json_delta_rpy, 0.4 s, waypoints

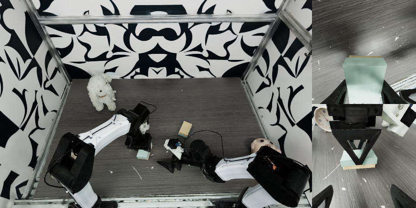R 219 11 85, 34 87 -36, 93 -37 -1, 91. L 241 101 77, -11 -26 -96, -22 -93 28, 50. Camera -104 56 876, 60 -1 -80, -1 -100 1

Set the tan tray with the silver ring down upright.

{"right": {"position": {"x": 4.4, "y": 12.2, "z": -7.8}, "rotation": {"roll": -0.1, "pitch": 0.1, "yaw": -0.1}}, "left": {"position": {"x": 6.2, "y": -10.4, "z": 8.3}, "rotation": {"roll": -3.5, "pitch": -1.2, "yaw": -7.0}, "grip": 0.52}}
